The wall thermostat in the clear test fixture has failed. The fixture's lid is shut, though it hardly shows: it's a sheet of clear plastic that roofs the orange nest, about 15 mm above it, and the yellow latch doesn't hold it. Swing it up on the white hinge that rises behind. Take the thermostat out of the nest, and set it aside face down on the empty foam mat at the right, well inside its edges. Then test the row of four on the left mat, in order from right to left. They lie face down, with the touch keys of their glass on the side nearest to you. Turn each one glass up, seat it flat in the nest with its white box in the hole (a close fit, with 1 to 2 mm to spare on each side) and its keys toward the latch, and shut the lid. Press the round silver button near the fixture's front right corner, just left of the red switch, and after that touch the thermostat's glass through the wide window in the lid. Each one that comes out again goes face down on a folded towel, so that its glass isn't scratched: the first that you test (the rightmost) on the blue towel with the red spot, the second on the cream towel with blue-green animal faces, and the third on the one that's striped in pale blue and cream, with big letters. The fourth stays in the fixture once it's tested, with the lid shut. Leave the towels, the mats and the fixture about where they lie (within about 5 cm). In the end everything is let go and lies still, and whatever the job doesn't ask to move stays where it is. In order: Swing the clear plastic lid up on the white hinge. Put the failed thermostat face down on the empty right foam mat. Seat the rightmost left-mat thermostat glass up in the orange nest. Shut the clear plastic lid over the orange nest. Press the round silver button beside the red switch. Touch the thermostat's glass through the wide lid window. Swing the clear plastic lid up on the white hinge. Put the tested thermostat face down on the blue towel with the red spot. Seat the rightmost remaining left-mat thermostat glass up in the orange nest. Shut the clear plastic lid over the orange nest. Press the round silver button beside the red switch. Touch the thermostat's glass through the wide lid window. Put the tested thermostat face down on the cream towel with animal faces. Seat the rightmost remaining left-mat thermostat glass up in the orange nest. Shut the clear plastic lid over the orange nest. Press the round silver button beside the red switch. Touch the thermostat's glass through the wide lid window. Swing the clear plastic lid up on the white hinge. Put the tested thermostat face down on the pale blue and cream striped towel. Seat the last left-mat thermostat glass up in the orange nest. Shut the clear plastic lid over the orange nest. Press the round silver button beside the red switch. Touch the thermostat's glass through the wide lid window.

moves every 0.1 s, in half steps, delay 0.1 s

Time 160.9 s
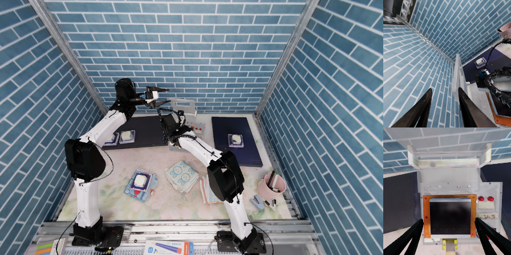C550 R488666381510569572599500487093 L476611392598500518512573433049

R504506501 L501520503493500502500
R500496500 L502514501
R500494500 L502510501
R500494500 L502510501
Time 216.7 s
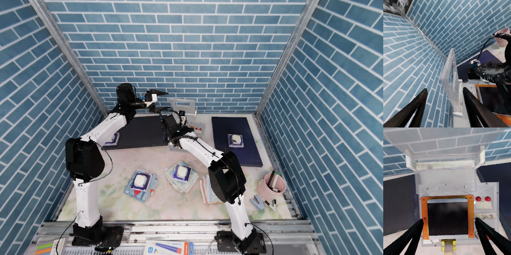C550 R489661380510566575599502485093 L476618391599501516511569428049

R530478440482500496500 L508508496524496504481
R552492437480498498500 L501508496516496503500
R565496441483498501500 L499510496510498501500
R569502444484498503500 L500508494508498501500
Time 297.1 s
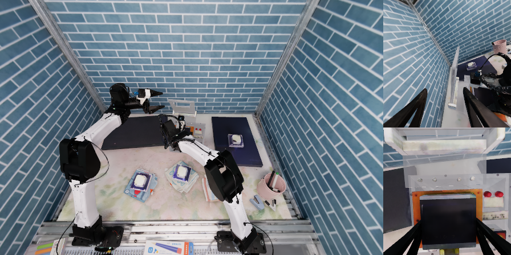C550 R488672379511567573599499486087 L467617392598501519516549414067

R500504500
R500504500
R500504500500500500514
R500504500500500500507
R500504500498500499507
R501506498
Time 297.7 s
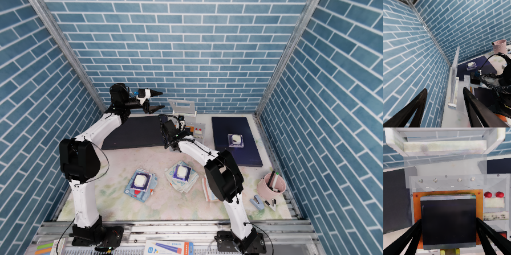C550 R488672380511567574599499486092 L467617392598501519516549414067

R503506497
R501506496
R501506496
R501506496
R501494498500500500500 L504500499506500502500
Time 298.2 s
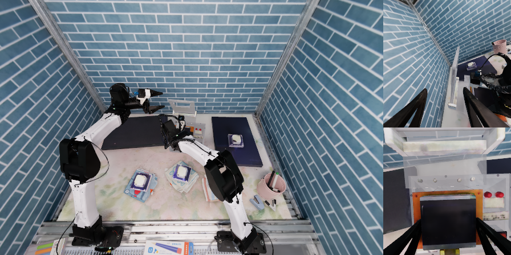C550 R488672379511567573599499486093 L467617392598501519516549414067

R501482496501500503500 L509500497512500502500
R500454494506500506500 L523502493523500506500
R501424492511498510500 L535504488535500507500
R498406487513498511500 L545502485546498509500
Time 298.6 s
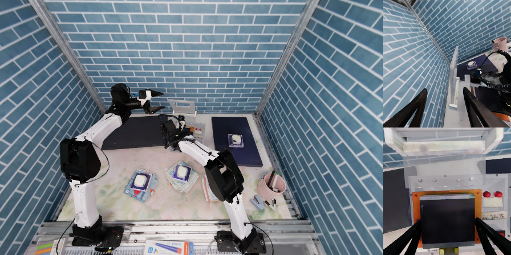C550 R489669379511567574599500486093 L470618391598501517514556418067

R497402482511498510500 L545500483552496508500
R501440465493498502500 L533492488548496507463
R505474453479496493500 L520480490542494505463
R528498446477496494500 L506470494533494502480
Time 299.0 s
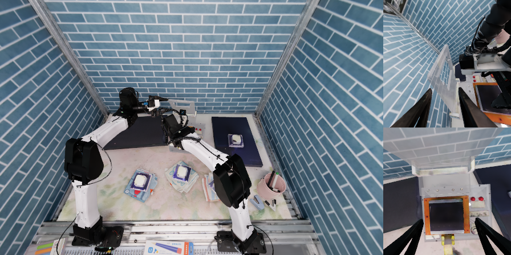C550 R490657377509566575599503486093 L477623389598503518511570430031

R552510443478496495500 L501472492523496501500
R565512448482498498500 L502468488517498499500
R570516453483498501500 L501468484513498500500
R569526455485498501500 L501468484513498500500
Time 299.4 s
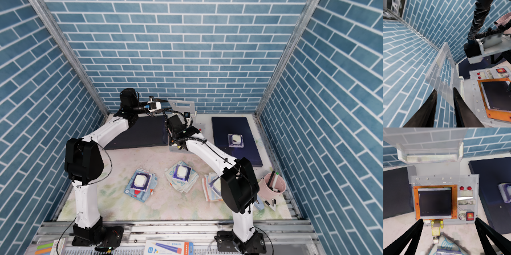C550 R499658368510573568599500486093 L477623390598502519511575435030

R563540449483496501500 L502470482511500499500
R550548445480494502460 L500480468519502500500
R536548447481494506460 L500490456527502502500
R524540457485494506460 L500492454527502502500
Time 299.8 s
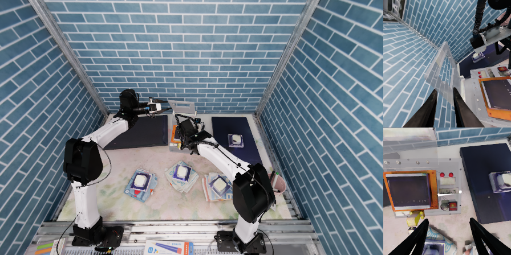C550 R510666359511580559599497485054 L476625388598502520511578438030

R512526470490496505460 L499504445538502506493
R501514484496496505460 L500518437548504507493
R497506491499496504475 L501510446541504505500
R498504493499496502492 L502518450547504505500
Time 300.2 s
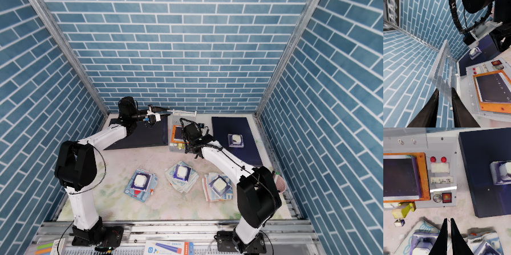C550 R512669355509583555599498486000 L475631381598503521508586450024

L502524448553504507500
L503518453544504506500
L503522457549504505500
L505526459555504505500
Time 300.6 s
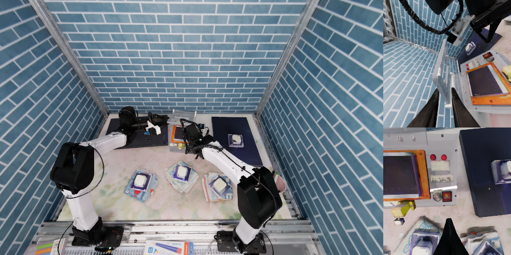C550 R512669355509583554599499487000 L474639376598503521504594467024

L505520464547506505500
L507530466549506505492
L505538472554506507492
L506540475542506505500
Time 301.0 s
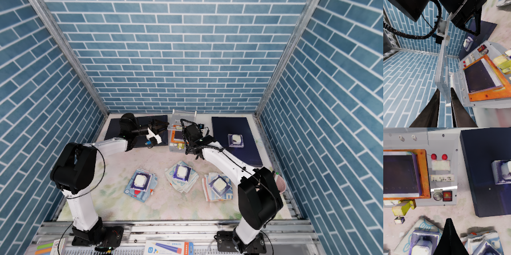C550 R512669355508583555599499488000 L473646372598502522501599489017

L507562483542506507500
L508574490546506509500
L508566490535506509500
R494504506496502501500 L508576496537504510500
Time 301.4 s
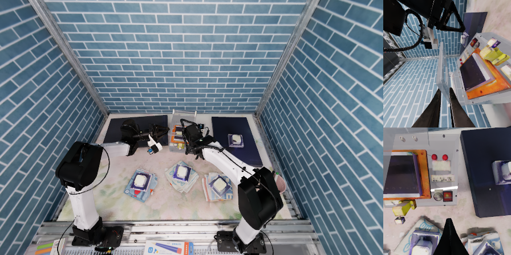C550 R512669355508583555599499488000 L473655371598501521497599510016

R487508513493502502500 L508574502541504509500
R487506515493502502500 L508562502535504507500
R476518528485502501500 L506560506529504507500
R471534531479502501500 L508544509527504507500
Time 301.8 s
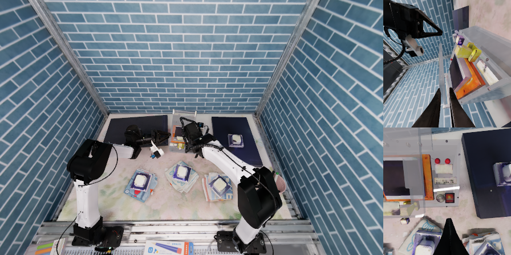C550 R510667357506583555599501488000 L474665371598502521493596527016

R471538531477502501500 L508534509525504506500
R482546517479502500500 L506530508520504504500
R492544510482502498500 L506524508514502502500
R495542509486502498500 L504520506510502503500
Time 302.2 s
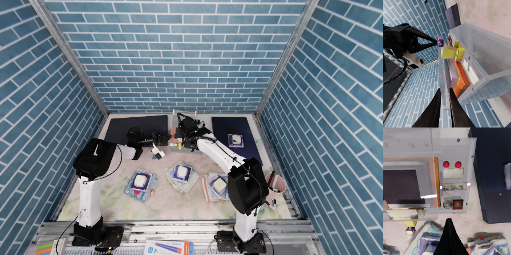C550 R507671362505587549599501489000 L474669373598501520491592538016

R497534510490504499500 L504516506
R497532510492502499500 L503512503
R497530510494502500500 L503512503
R498532514494502498500 L503512503
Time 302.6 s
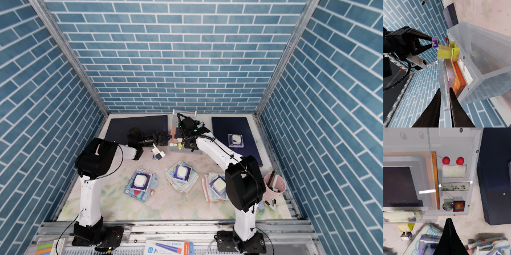C550 R507673362505588547599501488000 L474670373598501520491591541016

R498534514 L503512503
R495534515 L503512503
R495532515 L503512503
R494526513 L502508501
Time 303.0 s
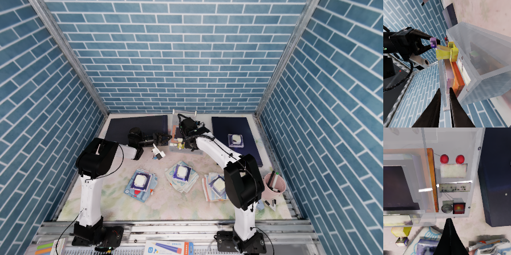C550 R507675363506589546599500488000 L474671373598501520491591541016

R494524511 L502506501
R495522509 L502504501
R496522507
R496522507
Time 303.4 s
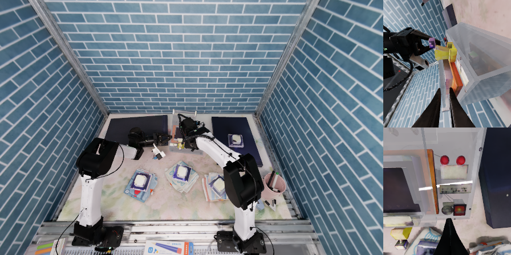C550 R507676364505588546599500488000 L474671373598502519490591541016

R496522507
R496520507
R498508506
R499498502
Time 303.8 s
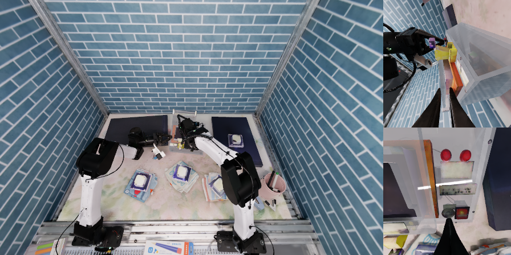C550 R507679364506589544599499488000 L474671373598502519490591541016

R499496502
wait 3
R501502498
hold
R501508498498500499500
R503514499496500499500
R503522497494500498500
R506530496493502496500
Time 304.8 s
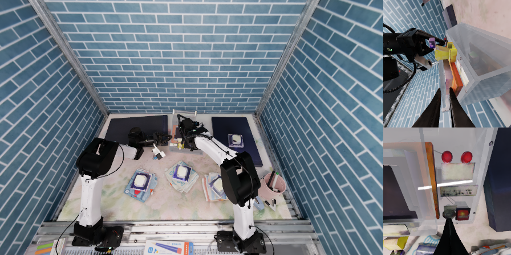C550 R507679365506589544599499488000 L474671373598502519491591541016

R509538492491502495500
R509540490489502494500
R512542489489502494500
R513546487487502494500
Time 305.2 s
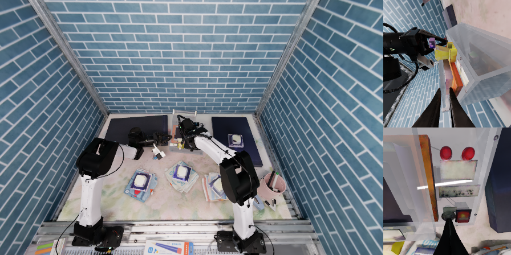C550 R507680365507590543599499487000 L474671373598502519491591541016

R515550486487502494500
R518556485485502493500
R518558485486502491500
R518562483484502491500
R521568481482502490500
R521568481482502490500
R521568481482502490500
R521568481482502490500
R521568481482502490500
R521568481482502490500
R521568481482502490500
R521568481482502490500
R521568481482502490500
R521568481482502490500
R521568481482502490500
R518548483485502493500
R516530482489502494500
R514492464489502494500
R510454449489502494500
R488428454495502496500
R466402470503502497500
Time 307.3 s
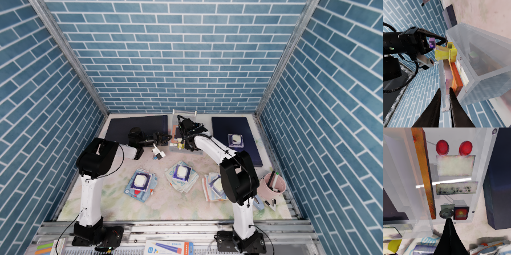C550 R508679362509592539599496486000 L474671373598502519491591541016

R439402499515500501500
R434420516519500500500
R443454526514504496500
R464492520505504491500
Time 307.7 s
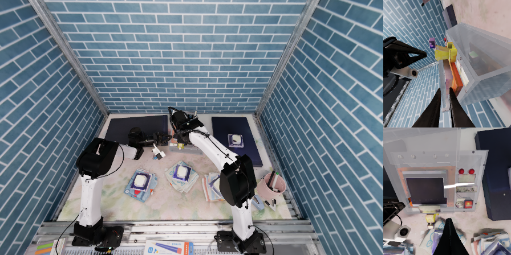C550 R496661366503587550599503488000 L474671373598502519491591541016

R463506524505504491500
R463504524507504492500
R465496522509504492500
R479508520506502494500
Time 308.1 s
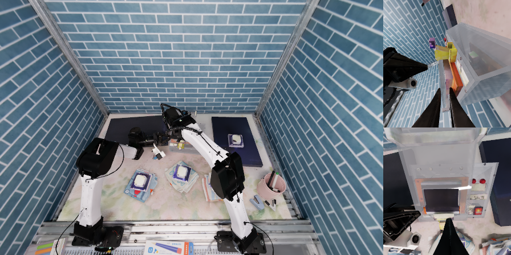C550 R489661372504585553599503488000 L474671373598502519491591541016

R494526517502502492500
R503528511501502492500
R503530516502502494500
R504526520504502495500
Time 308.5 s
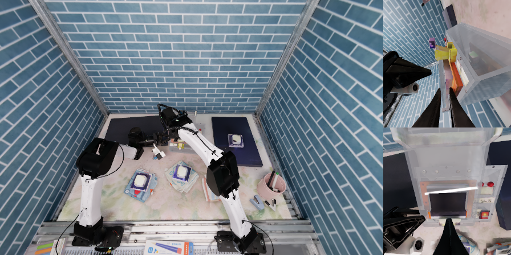C550 R487664373505585552599501488000 L474671373598502519491591541016

R505524523504502495500
R505528518502502494500
R507530517502502494500
R505522516
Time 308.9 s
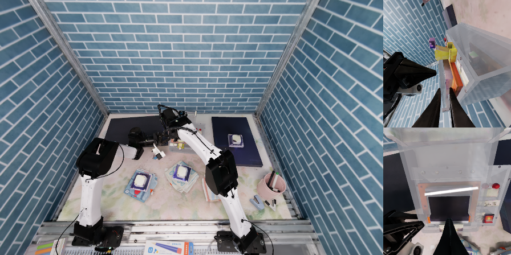C550 R487667375506585552599501487000 L474671373598502519491591541016

R505520516
R506524513
R507528511500500494500
R508530509500500494500
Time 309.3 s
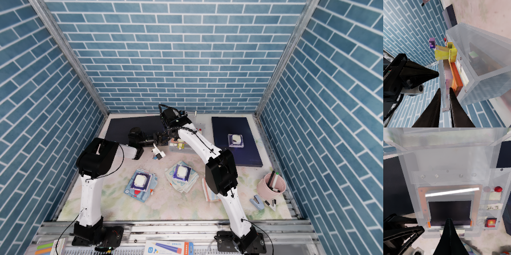C550 R487667377505584554599503487000 L474671373598502519491591541016

R507528504498500493500
R507526504498500493500
R506524502498500493500
R506520502498500493500
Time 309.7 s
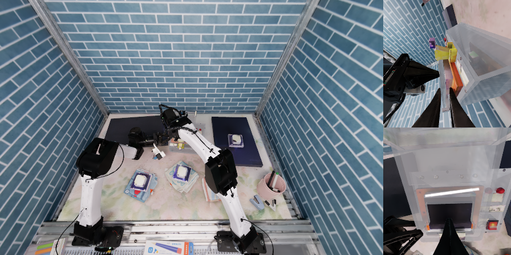C550 R487669377505584554599502487000 L474671373598502519491591541016

R506516502500500494500
R506516502500500494500
R506514502
R506514500
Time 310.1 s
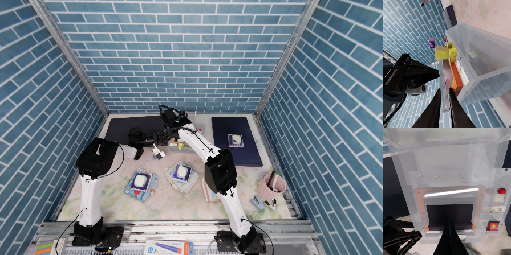C550 R487669378506584554599501487000 L474671373598502519491591541016

R504510499
R503506499
R503506499
R503506499
R501486498502500501500 L499498497500500500504
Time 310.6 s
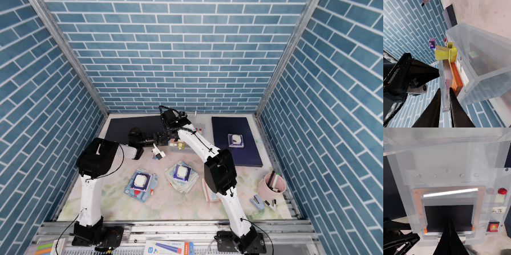C550 R488670377507584554599500487000 L474671373598502519491591541016

R499468497505500504500 L497494495
R499442483 L491490495
R499416470505500504500 L482486496
R502408469505502504500 L480484496
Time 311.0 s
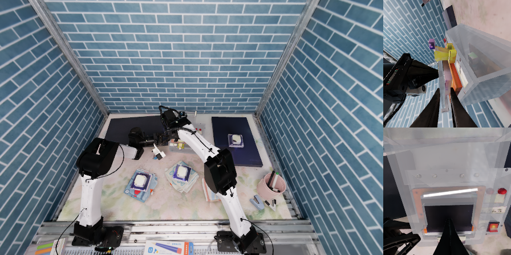C550 R488670377508584553599499487000 L475672373598502519490591539020

R515394452511500504500 L469484498
R526386439515500505500 L459484497
R531394437515500505500 L457482497
R537402445521500507540 L444472497
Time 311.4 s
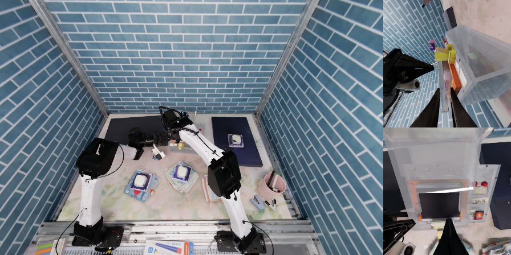C550 R493662369511584554599496487000 L474672372598502518491592539020

R539426450523500507540 L440464497
R541446450520500504540 L435458498
R519446473519498506540 L449454500509498499500
R503442490520498509540 L459432495516500497500
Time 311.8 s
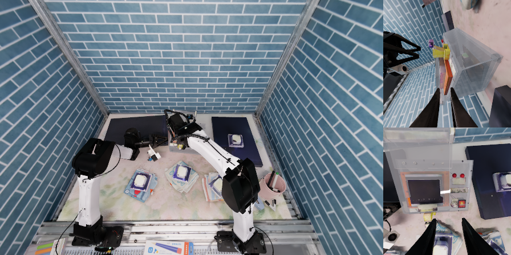C550 R501659361513581557599494486066 L466675373598505520488594531020

R497448497516498509528 L463418492523502495500
R498454493512498508512 L462412488525502495500
R499452491512498508500 L463416490525502495500
R499450489512498508500 L465424493522502497500
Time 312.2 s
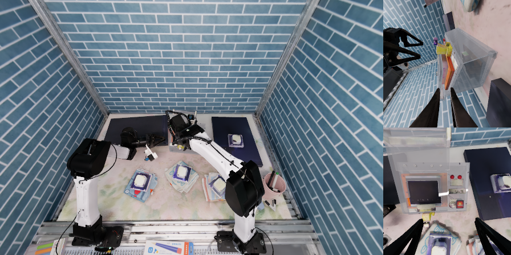C550 R501659362512580559599495486093 L463672371598505519489594531020

R499450489512498508500 L471432493522502497500
R496450492510498508500 L473436491522502497540
R496452492510498509500 L471434491522502497540
R496454492510498509500 L471432493522502497531
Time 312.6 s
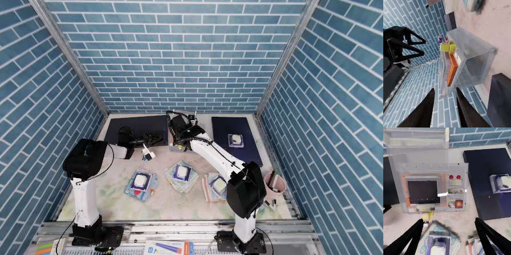C550 R502658361512579560599495486093 L461670371598505519490595531059

R494454492510498509500 L471430493522500497511
R494458494508498507500 L475434494524500497506
R493474496504498506500 L479438493522500497500
R492492498 L483442494522500497500
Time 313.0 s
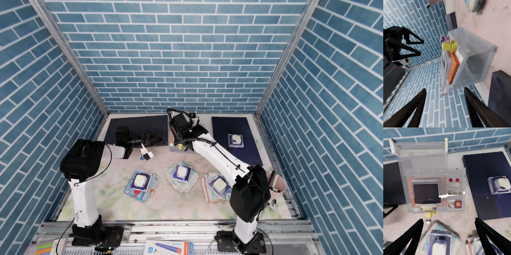C550 R502652361510577563599499486093 L459669371598505519490595531070

R494500500 L483442494522500497500
R496500501 L482442496522500497500
R496500501 L482440496524500497500
R496500501 L486444498522500497500
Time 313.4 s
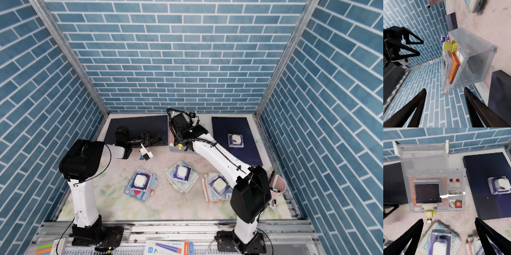C550 R502652360510577564599499487093 L458666370598504519490594533070

R496500501 L492460498518502497500
R496500501 L499484497511502499500
hold
L499504502
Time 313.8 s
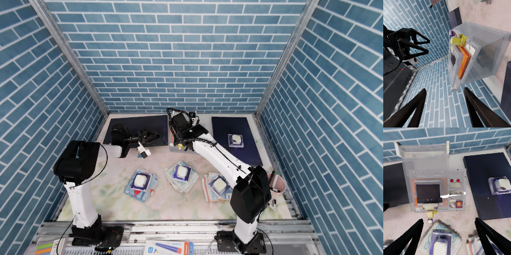C550 R501652361509577564599500487093 L457661370598501518491591541070

L499504502
R500504500 L499504502
L499504502
L499504502
R500504500 L499504502
R500506500 L499504502
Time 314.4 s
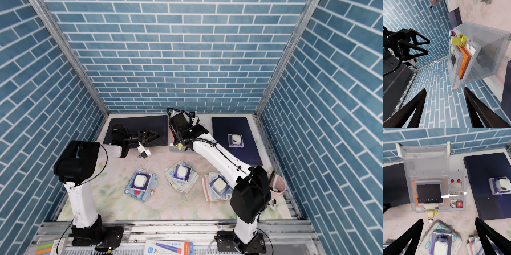C550 R501651361508577564599500487093 L457661370598501518491591541070

R502504501 L499504502
R500506500 L499504502
R500506500 L499504502
R500506500 L499504502
R500506500 L499504502
R500504500
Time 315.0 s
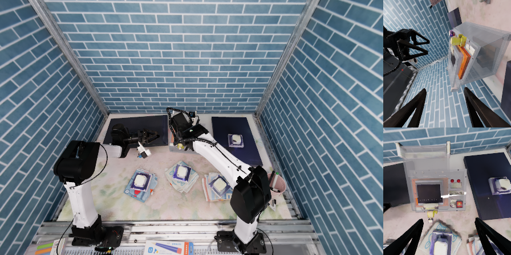C550 R501651361508577564599500487093 L457661370598501518491591541070

R500504500
hold
hold
hold
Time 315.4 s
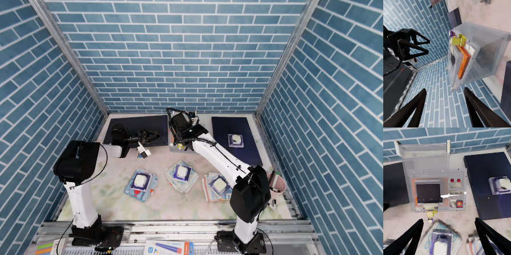C550 R501652361509577563599499487093 L457661370598501518491591541070

hold
hold
hold
hold
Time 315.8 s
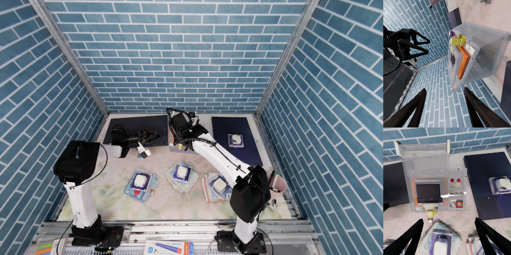C550 R501652361509577563599499487093 L457661370598501518491591541070

hold
hold
hold
hold
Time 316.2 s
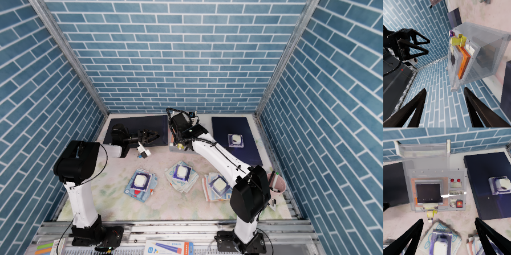C550 R501652361509577563599499487093 L457661370598501518491591541070

hold
hold
hold
hold
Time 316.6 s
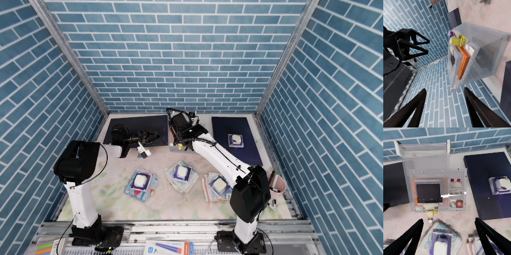C550 R501652361509577563599499487093 L457661370598501518491591541070

done
